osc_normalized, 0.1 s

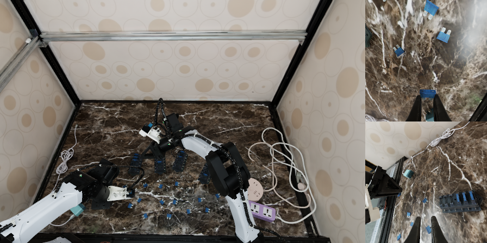R 349 83 134, -21 88 -43, 82 -8 -57, 15. L 192 218 77, 18 2 -98, -98 -2 -18, 15. Camera -100 -74 929, 62 -1 -79, -2 -100 -1

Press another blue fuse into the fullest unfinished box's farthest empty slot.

[0.000, 0.000, 0.000, 0.000, 0.000, 0.000, 0.66, 0.067, -0.065, 0.041, -0.075, -0.088, 0.190, 0.81]
